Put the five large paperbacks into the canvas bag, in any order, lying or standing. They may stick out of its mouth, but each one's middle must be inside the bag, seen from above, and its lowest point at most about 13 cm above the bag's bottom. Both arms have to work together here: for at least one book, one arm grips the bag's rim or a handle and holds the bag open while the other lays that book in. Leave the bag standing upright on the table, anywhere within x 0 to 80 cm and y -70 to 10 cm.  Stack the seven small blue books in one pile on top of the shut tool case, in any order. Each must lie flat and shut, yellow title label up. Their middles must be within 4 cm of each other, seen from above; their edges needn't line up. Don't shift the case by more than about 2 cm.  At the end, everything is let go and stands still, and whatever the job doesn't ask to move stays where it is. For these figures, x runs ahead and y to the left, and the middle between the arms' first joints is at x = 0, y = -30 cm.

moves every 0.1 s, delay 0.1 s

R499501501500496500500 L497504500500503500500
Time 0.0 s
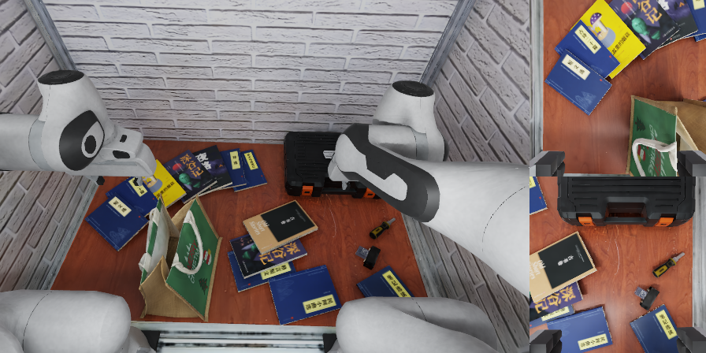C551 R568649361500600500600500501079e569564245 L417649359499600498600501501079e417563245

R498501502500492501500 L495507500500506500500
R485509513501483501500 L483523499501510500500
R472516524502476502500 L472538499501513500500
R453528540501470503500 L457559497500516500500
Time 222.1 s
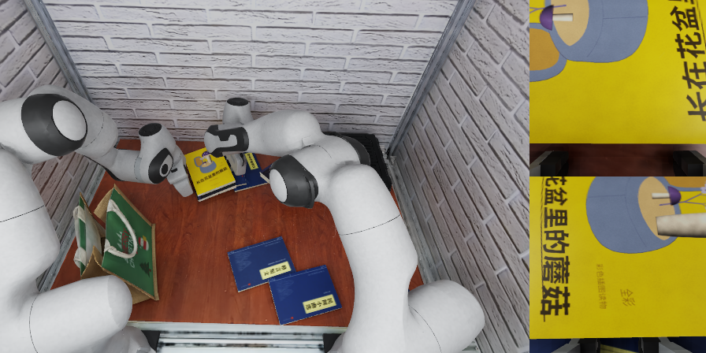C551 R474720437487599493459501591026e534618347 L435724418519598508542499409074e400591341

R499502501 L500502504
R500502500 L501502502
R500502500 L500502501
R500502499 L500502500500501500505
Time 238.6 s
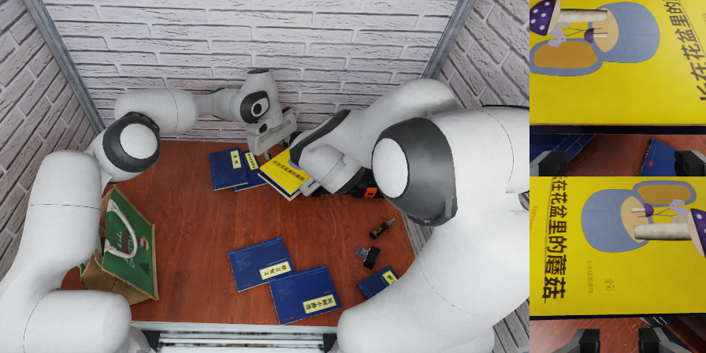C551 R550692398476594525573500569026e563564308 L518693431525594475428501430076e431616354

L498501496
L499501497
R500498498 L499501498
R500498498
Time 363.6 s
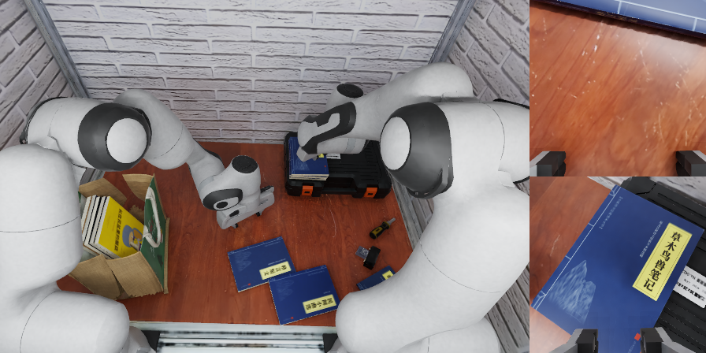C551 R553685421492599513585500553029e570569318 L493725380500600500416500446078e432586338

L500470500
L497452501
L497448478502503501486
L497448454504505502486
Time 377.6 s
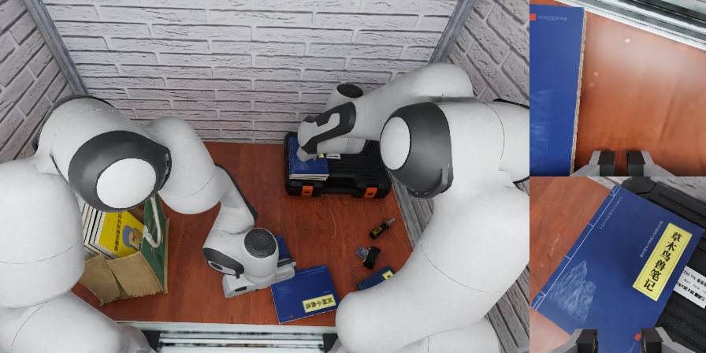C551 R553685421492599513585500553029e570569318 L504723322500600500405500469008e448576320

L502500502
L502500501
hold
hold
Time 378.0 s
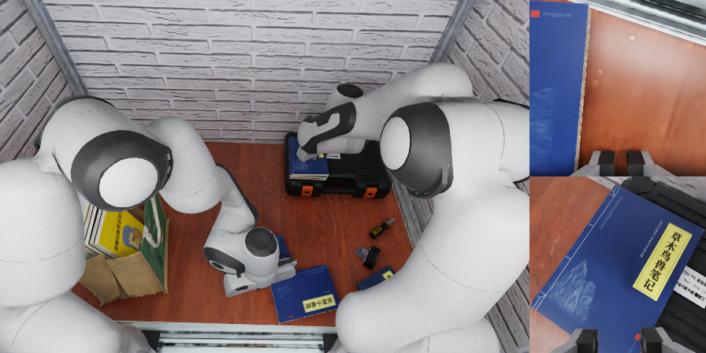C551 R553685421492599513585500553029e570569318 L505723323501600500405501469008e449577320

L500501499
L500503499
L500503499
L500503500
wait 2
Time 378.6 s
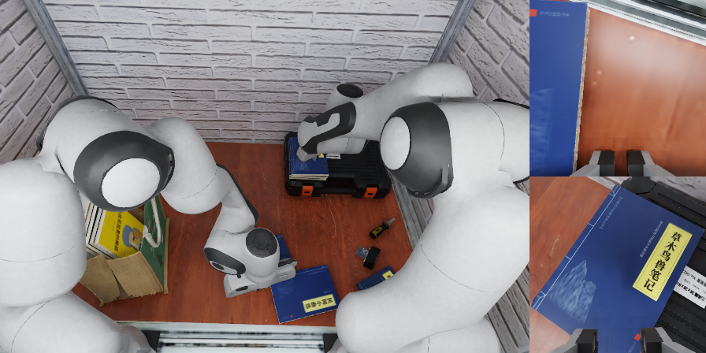C551 R553685421492599513585500553029e570569318 L505724322500600500405500469008e449577320

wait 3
L499500503
L498500506
L498500509
L497500512
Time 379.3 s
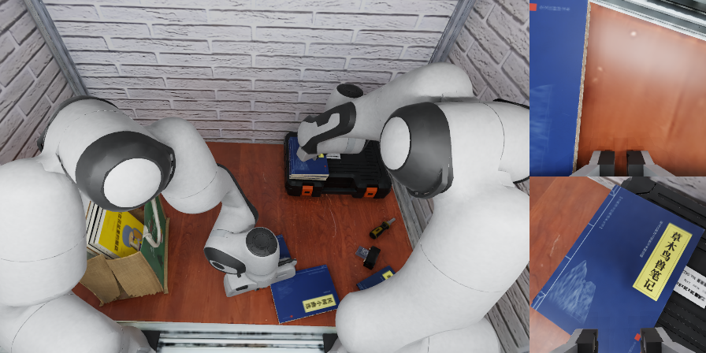C551 R553685421492599513585500553029e570569318 L505724323500600500405500468008e449577321

L497500515
L497500517
L497500520499499500500
L497500521
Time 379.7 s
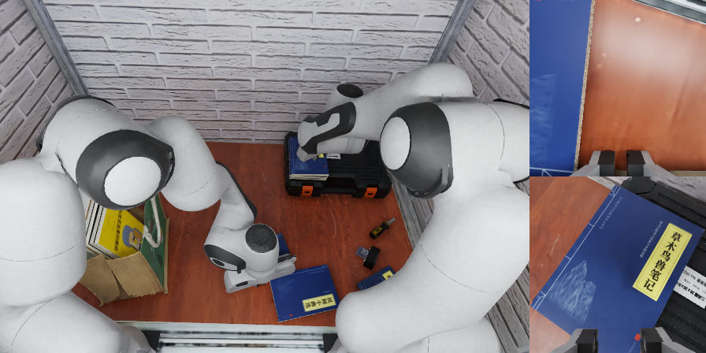C551 R553685421492599513585500553029e570569318 L505724326501600501405501468008e448577321

L497501521
L497501520499498501500
L497501519
L498500519
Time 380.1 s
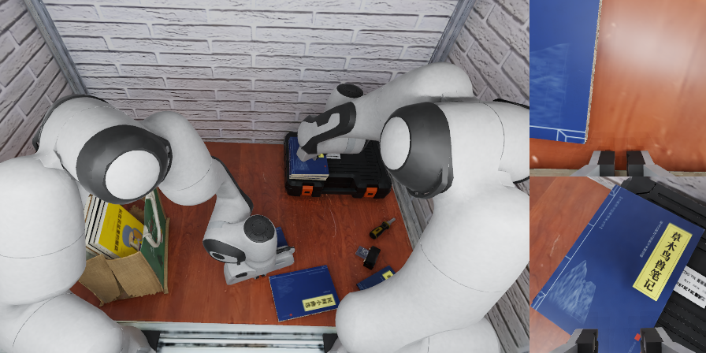C551 R553685421492599513585500553029e570569318 L504724332502600501406502467008e447578323

L497500519499498502500
L497500519499498502500
L497500519499498502500
L497501520499498503500
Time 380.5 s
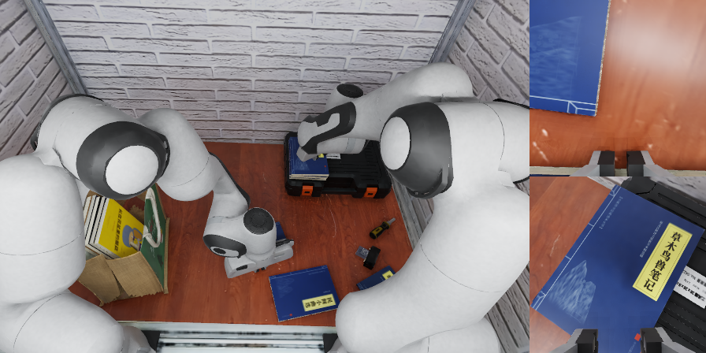C551 R553685421492599513585500553029e570569318 L504723337502600501406502465008e445579325

L497501519
L497500519
L497500519
L497500519499499502500
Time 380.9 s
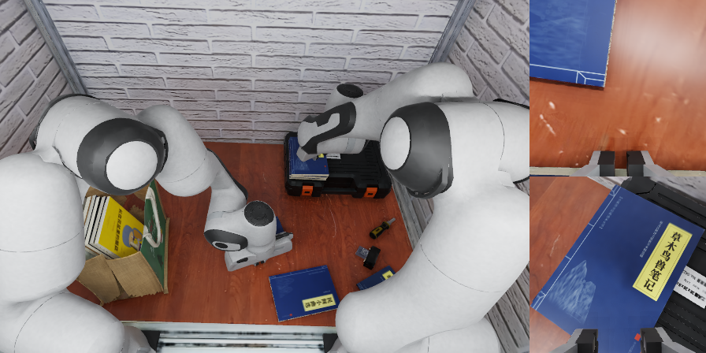C551 R553685421492599513585500553029e570569318 L504724342501600501407502464008e444579327

L497500519499498502500
L497500519
L497500519
L497500518498498501500
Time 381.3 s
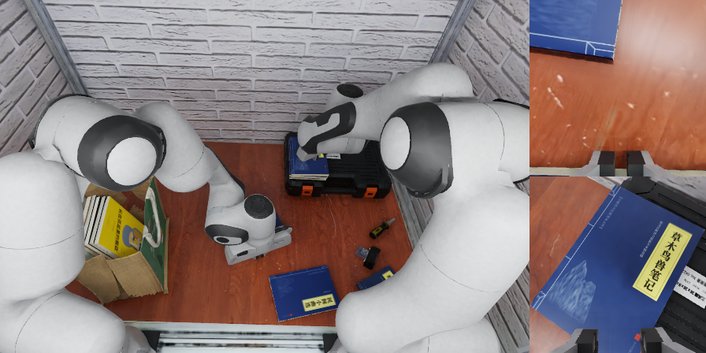C551 R553685421492599513585500553029e570569318 L503724347501600502407502463008e442580328

L497500514
L497500513
L497500511
L498500512
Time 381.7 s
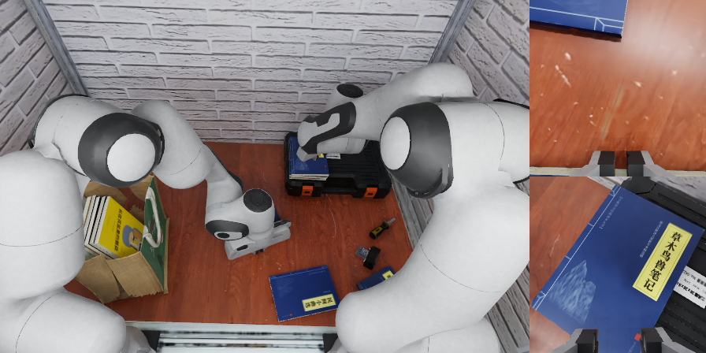C551 R553685421492599513585500553029e570569318 L503724351502600501408502462008e441581330

L498499510
L497499510
L497499510499499502500
L497499509
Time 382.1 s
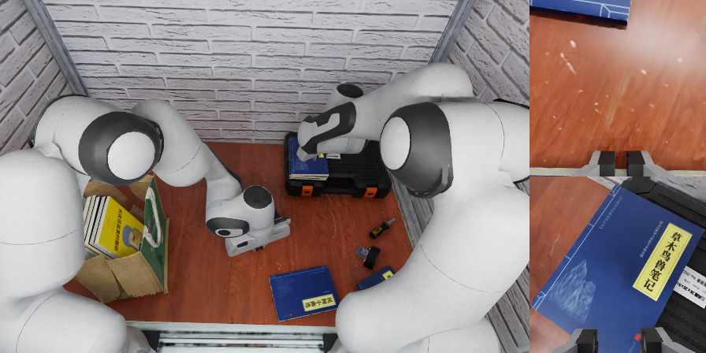C551 R553685421492599513585500553029e570569318 L503724354502600501408502462008e441581330

L497500507
L497500505
L497500504
L497499503
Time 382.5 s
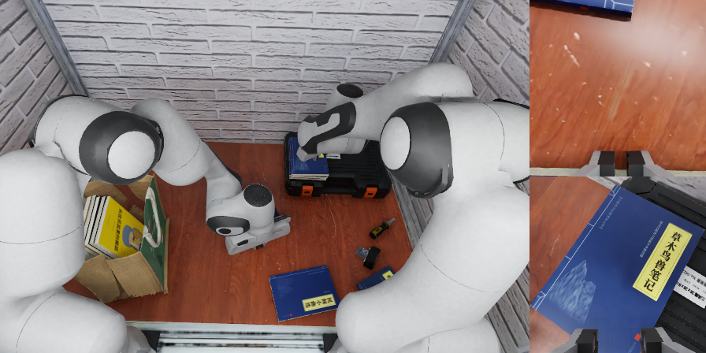C551 R553685421492599513585500553029e570569318 L503724355502600502408502461008e440582331

L497499503
L497499503
L498499502
hold
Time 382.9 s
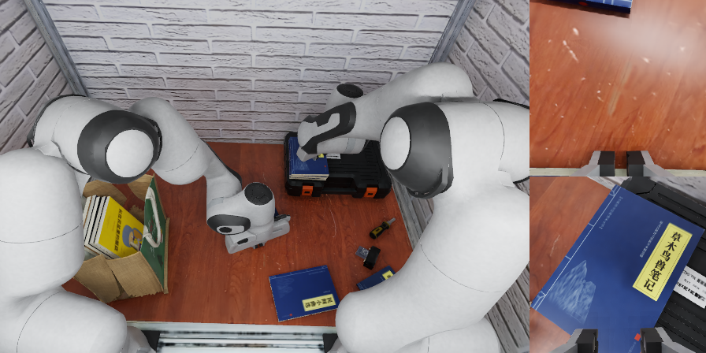C551 R553685421492599513585500553029e570569318 L502724356500600501408501461008e440582331

hold
hold
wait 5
L502494496
L502489494
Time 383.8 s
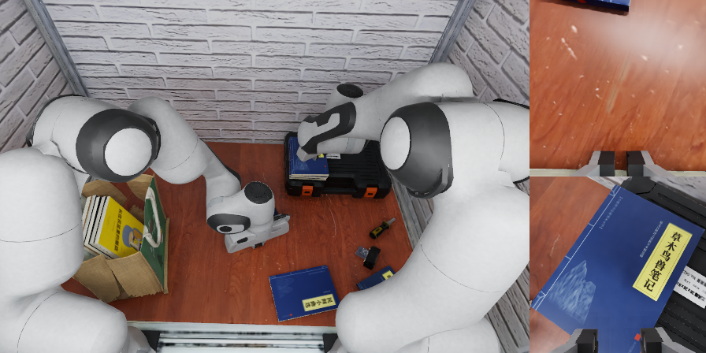C551 R553685421492599513585500553029e570569318 L502724356500600500408500461008e439582332

L502472494
L499455496
L488453523499500500521
L475458548498501499521
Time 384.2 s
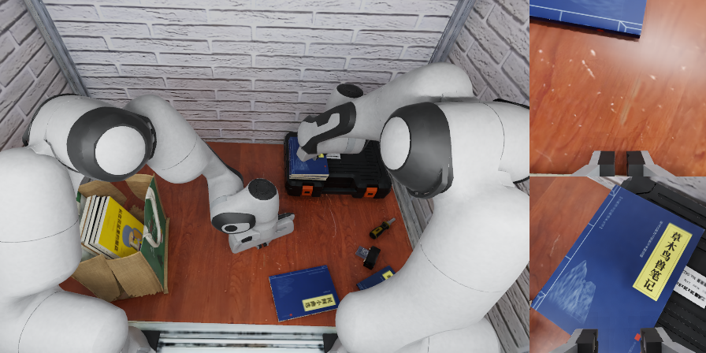C551 R553685421492599513585500553029e570569318 L506720354502600497408500460008e438581331

R498501495 L464472571496501499536
R496503489500501500500 L462486583493501498523
R489507472 L467496583492500497534
R483511455500503500500 L477502578490500495520
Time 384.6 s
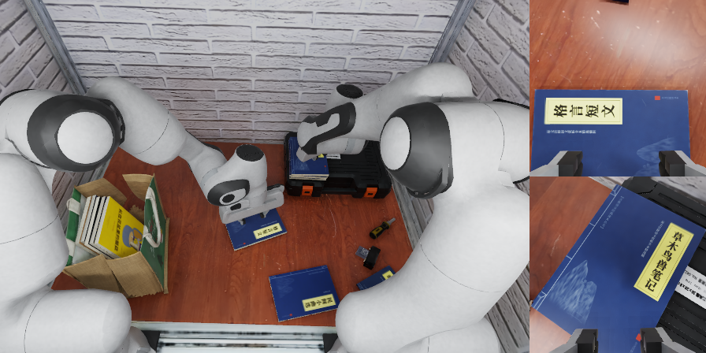C551 R553686420492599513585500553029e570569318 L496709375502600492408499462057e426578331

R476515433500504500500 L490519556492500496517
R471514417500506499500 L498533538494500496500e480547541
R468512406500507498500 L504537518496500498500e487543535
R467511401500507498500 L505536508
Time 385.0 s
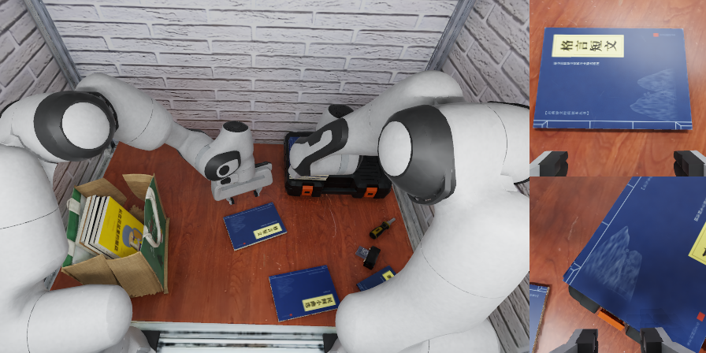C551 R545693405491599513586502552029e568567315 L490712392507599485408500461075e419586340

R462512404501507498500 L504527504
R458514409501508499500 L502518504
R450518420501508499500 L499512505503500502500e493514509
R444521429501508498500 L498509506504500503500e493511507
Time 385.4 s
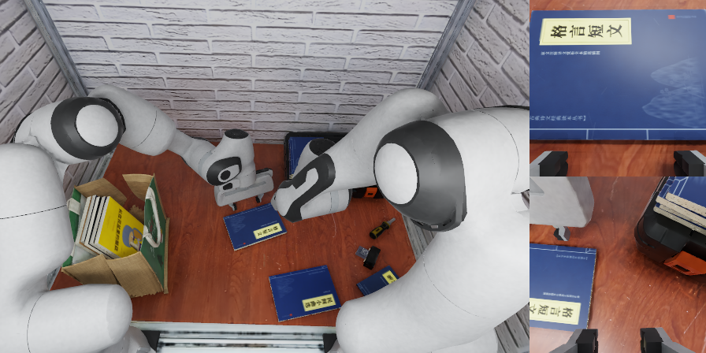C551 R534699382491599513588502547029e563564307 L492720392509598481407501462075e417595346

R441523440501507499500 L497506505503499502500
R440526448501508499500 L498504505503499502500
R454535463500506500500 L497503504503499502500
R468544476500505499500 L497502504503499502500
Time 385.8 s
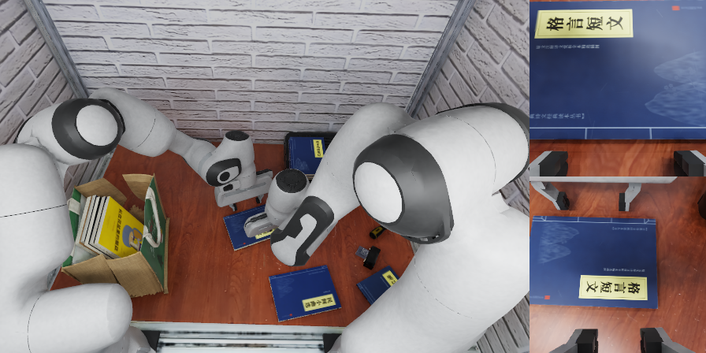C551 R514706361493599514591500541029e554565306 L492722393508598481407501462075e415597347

R485543491500503499500 L498501503503499502500e492506503
R496540501 L498501503503499502500e490507504
R500531505 L499501503
R501523505 L499502502
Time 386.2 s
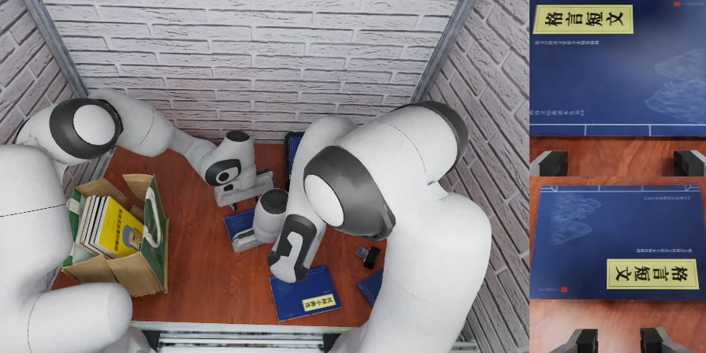C551 R508716355493599514592501539029e541570311 L491722393507598483408500462075e414598348

R500516503 L499502501
R499511502
R498507501
R498504500
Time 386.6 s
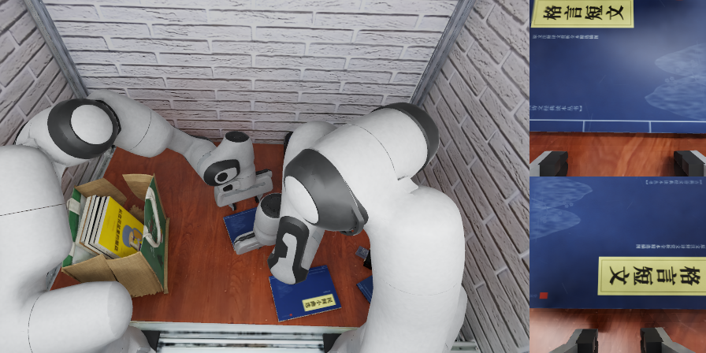C551 R508721356494599514592500539029e536574314 L491723394507598484408500461075e413599348

R499502500
hold
hold
hold
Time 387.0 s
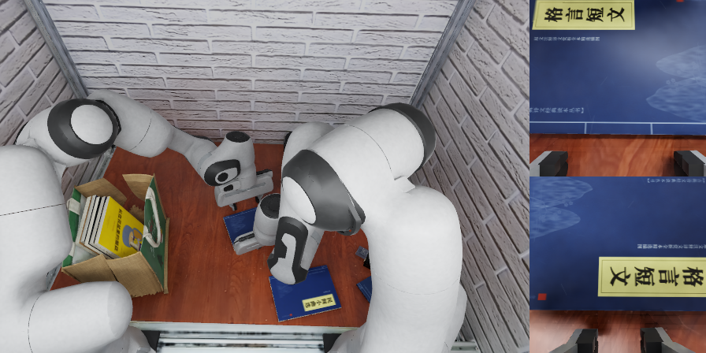C551 R508722356494599514592500539029e536575315 L491723394507598484408500461075e413599348

hold
R499502500
hold
hold
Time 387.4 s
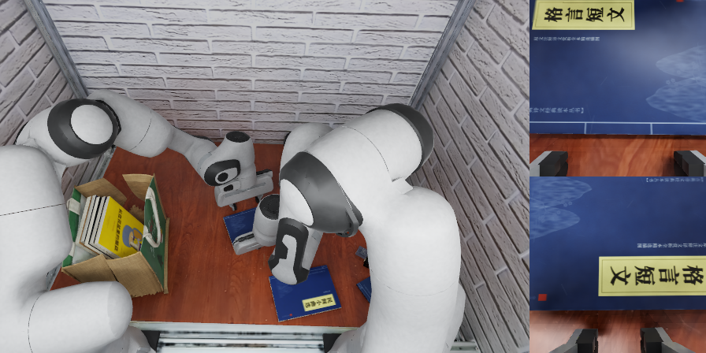C551 R508722356494599515593500538029e535575314 L491723393507598484408500461075e413599348

hold
hold
hold
hold
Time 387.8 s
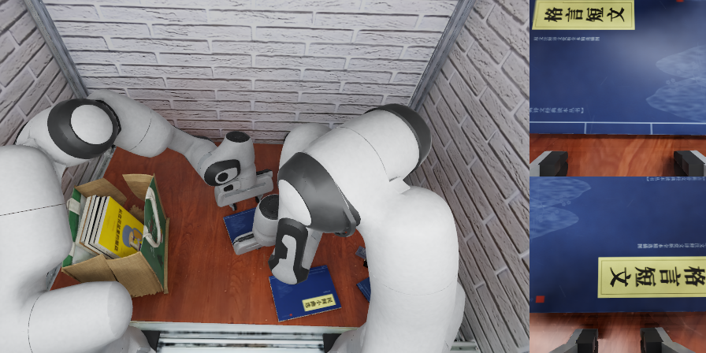C551 R508722356494599515592500538029e534576315 L491723393507598484408500461075e413599348

R500499500e502499500
R498498500e502498499
R497498500e502498499
R497498501e502498497
R497498500e501497496
R499498498e501497495
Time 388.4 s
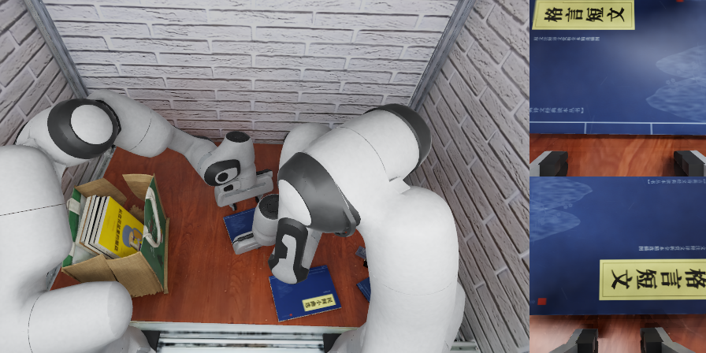C551 R507722357494599515593500538029e534576315 L491723394507598484408500461075e413599348

R501498495e501496494
R504498492e502495494
R506498490e502495493
R506498490e503495494
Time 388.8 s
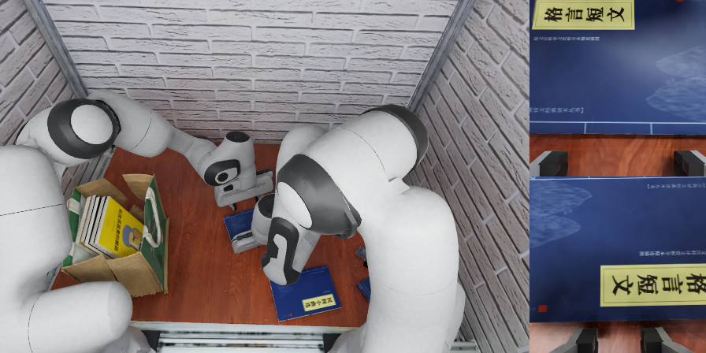C551 R507722358494599515593500537029e534576314 L491723394507598484408500461075e413599348

R505497491e503495494
R504496492
R503496493
R503496493
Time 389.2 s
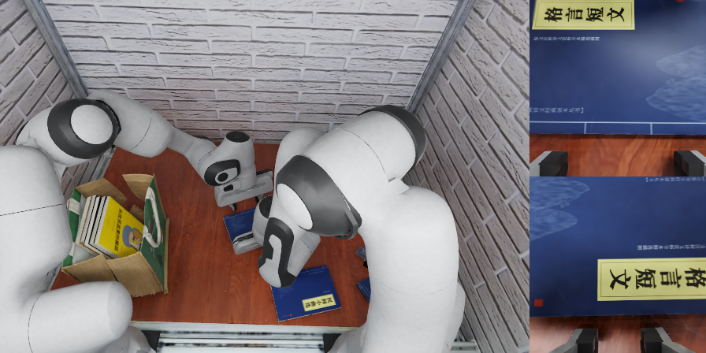C551 R508723357495599515593499537029e533576314 L491723394507598484408500461075e413599348

R503496494
R503495494
R502495496
R501494498
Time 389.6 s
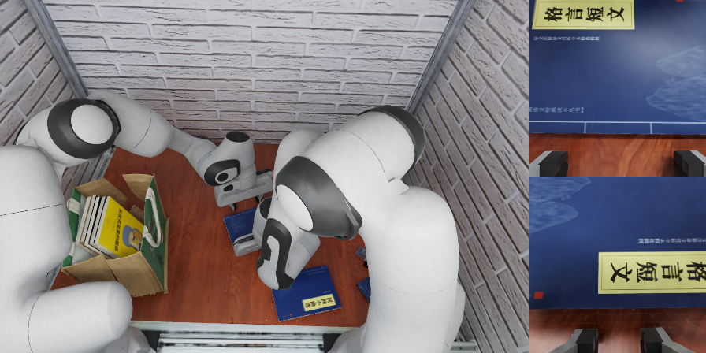C551 R508723355495599515593499538029e533576314 L491723394507598484408500461075e413599348

R501494500
R501496501
R501498501
hold
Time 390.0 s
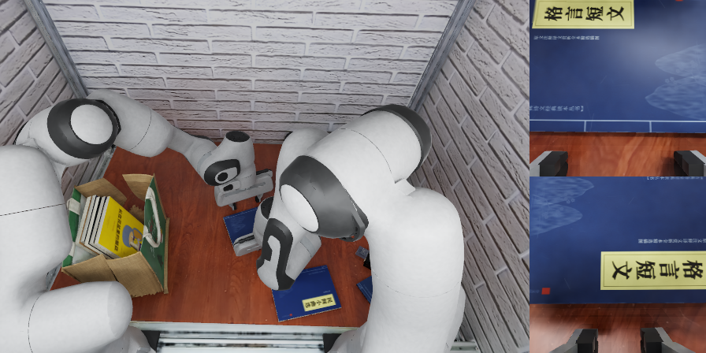C551 R508721355494599515592500538029e534574313 L491722394507598484408500461075e413599348

hold
R500502500
hold
hold
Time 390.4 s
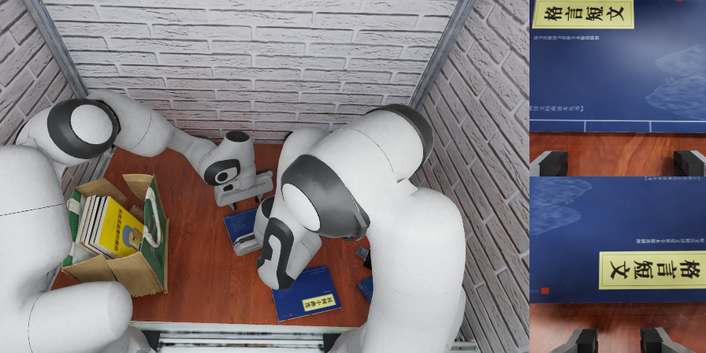C551 R508721355494599515593500538029e535574313 L491722394507598484408500461075e413599348

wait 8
Re500501501
R499501502e499501501
R498501504e499502501
R498501506e498502501
R497501508501500500500e497502501
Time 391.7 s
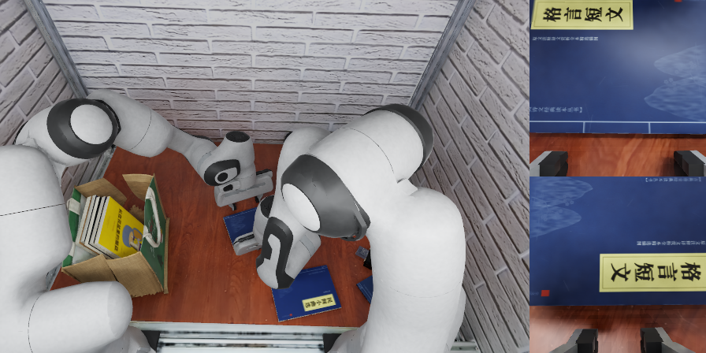C551 R508721356494599515593500538029e535574313 L491722393507598484408500461075e413599348

R497501508e496503501
R498502508e495503501
R499503506e494504501
R500503504e494504502
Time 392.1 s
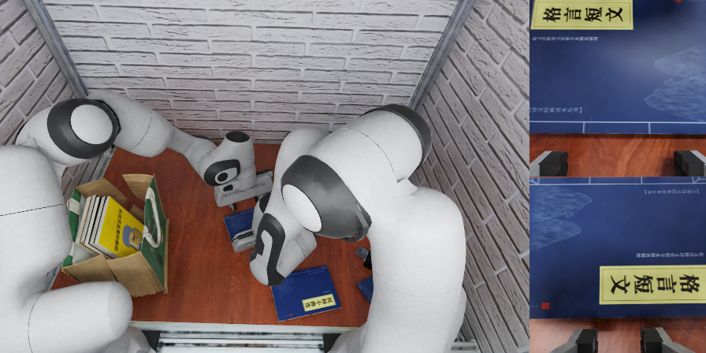C551 R507721358494599516593500538029e535574312 L491722393507598484408500461075e413599348

R500504501e493505502
R501505499e493505502
R501505497e492505502
R502506496e493506503
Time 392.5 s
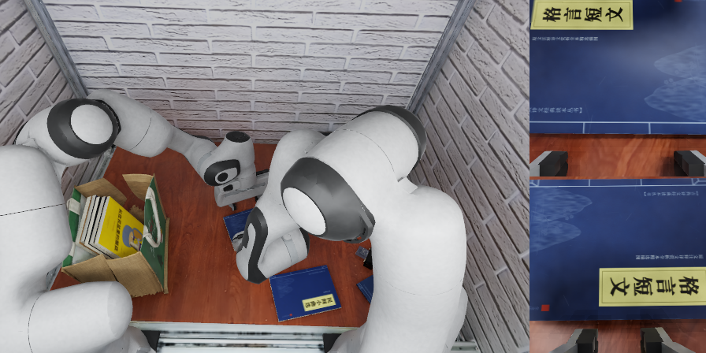C551 R507721358494599515593500538029e534574312 L491722393507598484408500461075e413599348

R502506496499500500500e493506504
R502506497e493506504
R501506500e494506505
R501507502e494506505
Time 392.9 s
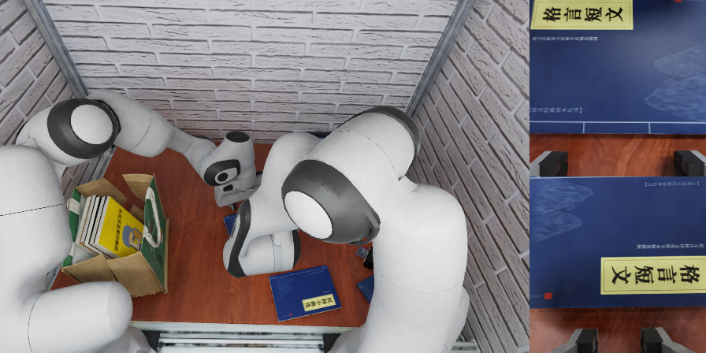C551 R508720356494599514593501538029e534574312 L491722393507598484408500461075e413599348

R501507503
R502507503
R502507503
R502507503
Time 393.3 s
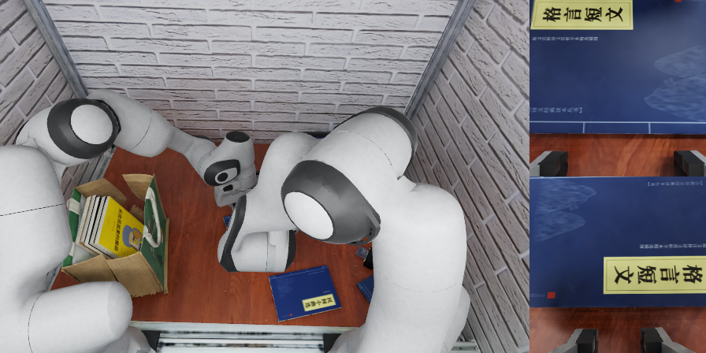C551 R507720356493599514593501538029e533575312 L491722393507598484408500461075e413599348

R502506503
R502504502
R501502502
hold
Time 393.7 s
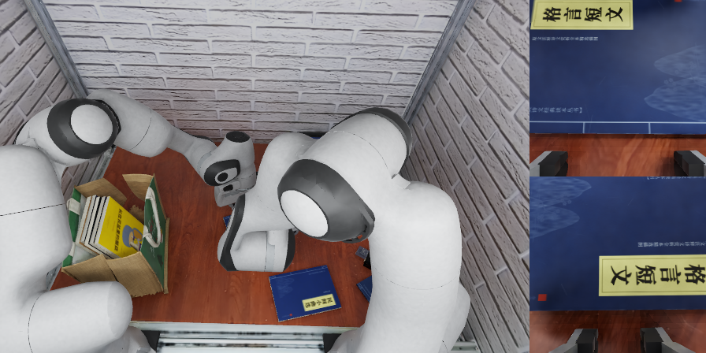C551 R508722356494599514593501538029e532576313 L491722393507598484408500461075e413599348

hold
hold
hold
hold
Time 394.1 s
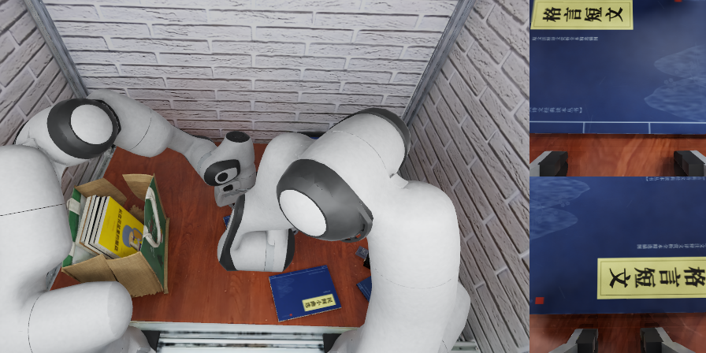C551 R508722357494599514593500538029e532576313 L491722393507598484408500461075e413599348

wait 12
R500500500 L500502499
R499501500 L501503498
R499502501 L501504498
R499504502 L501504497
R499505503 L501505496
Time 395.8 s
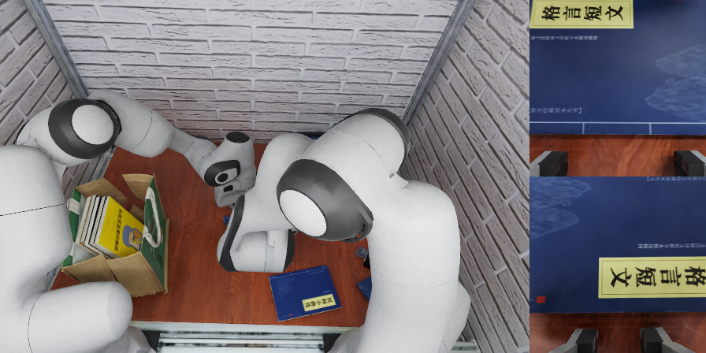C551 R508722356494599515593500538029e532576313 L491723393507599484408500462075e413599348

R499506503500499500500 L501505496
R500507503 L501506496e494507504
R500508503 L501506497e493508504
R501509503 L501506498
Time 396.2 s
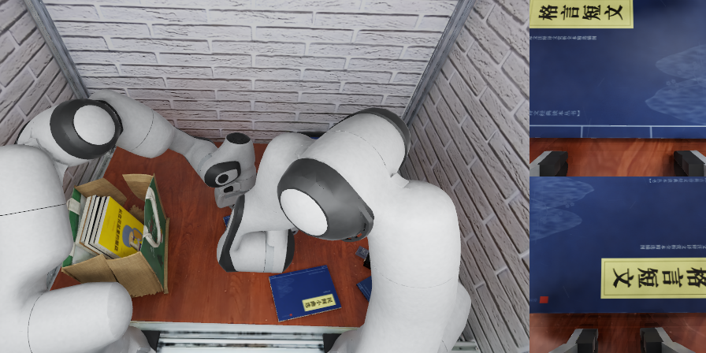C551 R507722356494599515592500538029e532576314 L491723393506599484408500462075e414599348

R501510503 L501507498
R500510503 L501507498
R500509503 L501507498
R499508504 L501506498
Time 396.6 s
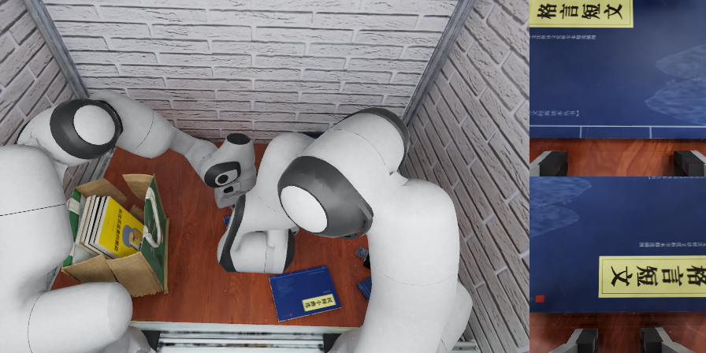C551 R508723356494599515592500538029e532577315 L491724393506599485408500462075e414599348

R499507504 L501506498
R498506504 L501506498
R498506504 L502505498
R498506504 L502503499
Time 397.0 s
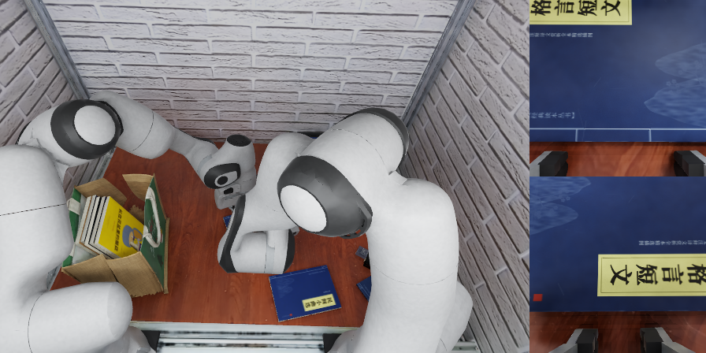C551 R508723356494599515592500538029e532577315 L491725392506599485408499462075e413600349

R498505504 L502502499
R498504504 L502502500
R499502502 L502502499
R499502502 L502502499
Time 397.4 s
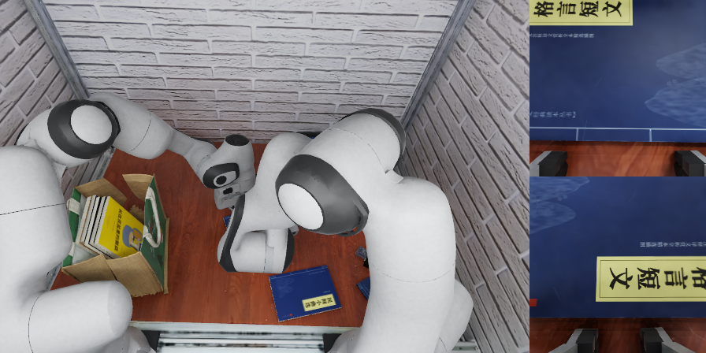C551 R508725357494599515592500539029e532578316 L491725393507599485408501461075e412601349

R499502502 L502503499
R499501502 L502501499
R499501502 L502500499
R499501502 L502499498
L503499496
L504499495
L504499493
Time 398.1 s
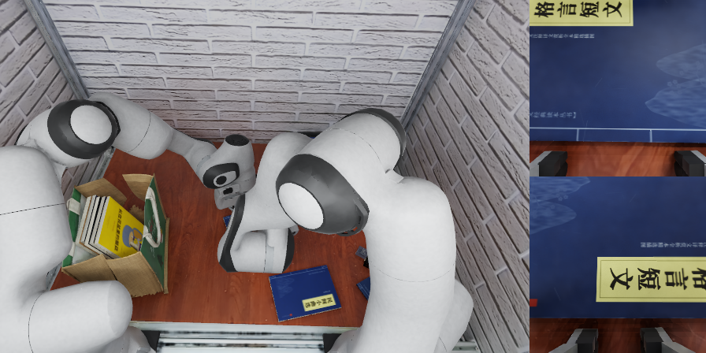C551 R508725357494599515592500539029e532578316 L491725392507599485408501461076e411601349

L504499492
L504499491
L503499490
L503499490
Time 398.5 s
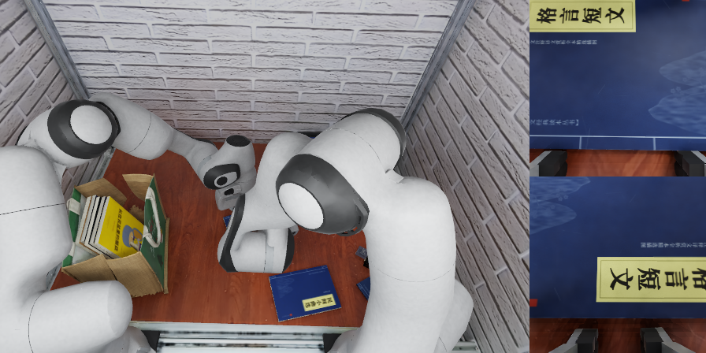C551 R508725357494599515592500539029e532578316 L492725391507598484408501461076e412601349

R497499505 L504499488
R496498510501501501500 L505500486499501501500
R495497512 L507499484
R494496514 L508499482498501501500
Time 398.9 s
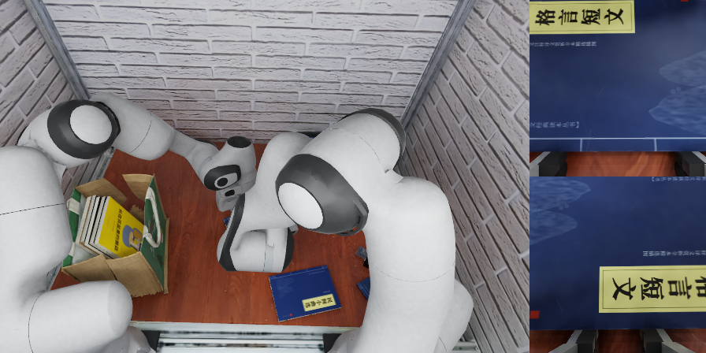C551 R507724357494599515592500539029e532578316 L493725390507598484408501461076e412601349

R493494517502501501500 L509499478497502501500e504497499
R492493519503501502500 L511498475497502501500
R492493519503501502500 L511498475497502501500
R492493519502501502500 L511498475497502501500
